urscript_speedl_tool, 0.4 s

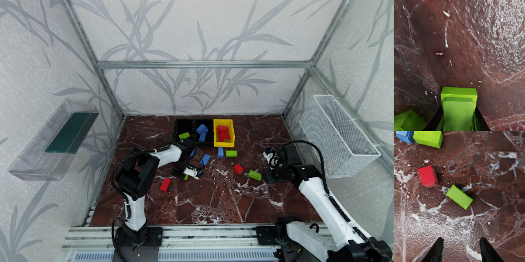R 330 746 353, -9 91 41, 98 0 22, 41. L -81 871 410, 0 100 0, -31 0 -95, 30. Camera 884, 0 77 64, 100 0 0

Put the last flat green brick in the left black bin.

speedl(in_tool([0.000, 0.000, 0.000, 0.00, 0.00, 0.00]), a=5) # right
rq_move(143) # right
speedl(in_tool([-0.004, 0.011, -0.076, -0.04, -0.02, 0.00]), a=5) # left
rq_move(255) # left
